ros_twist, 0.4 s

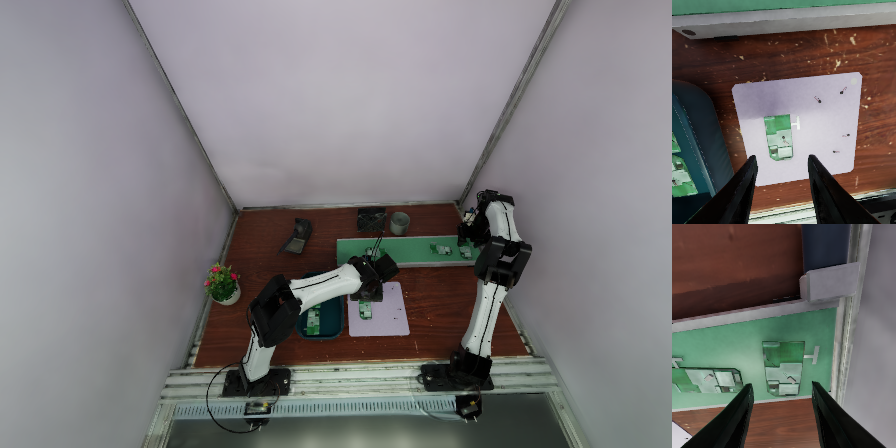R 452 -484 68, 0 1 -100, -16 -99 -1, 55. L 243 -50 89, 22 -9 -97, -10 -99 7, 50. Camera -106 35 898, 64 1 -77, -2 -100 -3

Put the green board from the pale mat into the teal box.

right_twist: {linear: {x: 0.000, y: 0.000, z: 0.000}, angular: {x: 0.00, y: 0.00, z: 0.00}}
right_gripper: {position: 0.056}
left_twist: {linear: {x: -0.022, y: -0.010, z: -0.052}, angular: {x: 0.02, y: 0.07, z: 0.06}}
left_gripper: {position: 0.050}
